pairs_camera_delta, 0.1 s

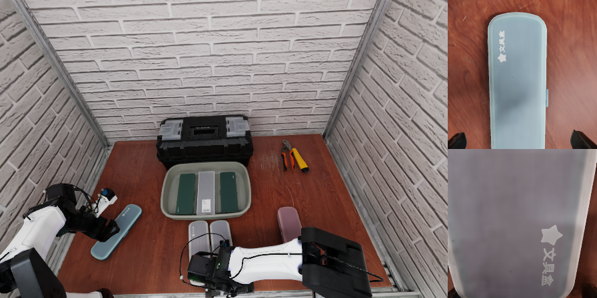R 18 434 698, 5 63 78, 99 -11 3, 87. L -411 266 765, 18 41 89, 90 29 -31, 87. Camera 822, -3 -68 -73

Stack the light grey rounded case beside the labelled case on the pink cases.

R: position x=-2 y=-18 z=+11 rotation rx=+0.1 ry=-0.7 rz=+0.5 grip=+1 | L: position x=+0 y=+0 z=+0 rotation rx=+0.1 ry=+0.1 rz=+0.0 grip=+1
